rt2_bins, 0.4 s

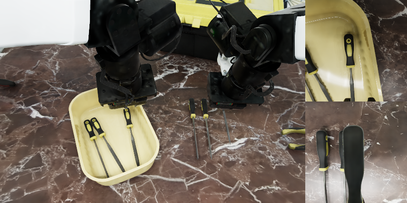R 305 -155 80, 26 5 -96, -1 -100 -5, 3. L 282 50 114, 25 2 -97, 22 -97 4, 19. Camera -9 -10 481, 63 3 -78, 3 -100 -1

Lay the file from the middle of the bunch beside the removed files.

0 128 128 127 127 128 128 255 128 128 128 128 127 128 204
